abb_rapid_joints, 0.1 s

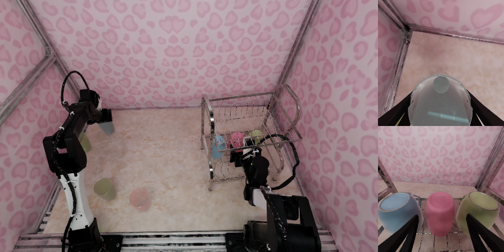R joints -5 74 13 54 -10 -3, 358 -302 148, 98 10 -14, 11 -99 3, 85. L joints 9 132 119 -44 1 -1, 577 396 108, 53 9 -84, 18 -98 1, 78. Camera -132 -77 875, 64 1 -76, -1 -100 -2
T_ROB_R: MoveAbsJ [-4.8,74.2,12.5,54.2,-10.4,-3.0], vmax, fine, tool0;
T_ROB_R: g_MoveTo 85.4;
T_ROB_L: MoveAbsJ [9.0,132.3,119.4,-43.7,0.6,-1.3], vmax, fine, tool0;
T_ROB_L: g_MoveTo 78.3;

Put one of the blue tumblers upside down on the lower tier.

T_ROB_R: MoveAbsJ [-7.5,61.9,7.9,44.0,-14.2,-3.8], vmax, fine, tool0;
T_ROB_R: g_MoveTo 86.1;
T_ROB_L: MoveAbsJ [7.8,125.4,116.3,-44.5,3.3,-6.0], vmax, fine, tool0;
T_ROB_L: g_MoveTo 38.1;
